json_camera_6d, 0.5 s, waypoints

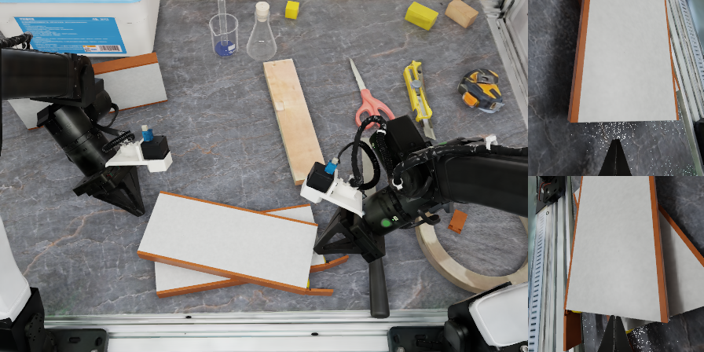R 90 107 721, -73 51 45, 17 -50 85, 0. L -205 53 762, 51 78 36, -17 50 -85, 0. Camera 727, 2 -50 -87
{"right": {"position": [0.090, 0.107, 0.721], "rotation": [-0.661, -0.698, -0.275, 0.175, -0.499, 0.849], "gripper": 0.000}, "left": {"position": [-0.205, 0.053, 0.762], "rotation": [0.842, -0.370, -0.393, -0.174, 0.504, -0.846], "gripper": 0.000}}

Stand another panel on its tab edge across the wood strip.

{"right": {"position": [0.090, 0.116, 0.726], "rotation": [-0.669, -0.699, -0.250, 0.179, -0.479, 0.860], "gripper": 0.000}, "left": {"position": [-0.194, 0.059, 0.753], "rotation": [0.828, -0.397, -0.397, -0.182, 0.480, -0.858], "gripper": 0.000}}
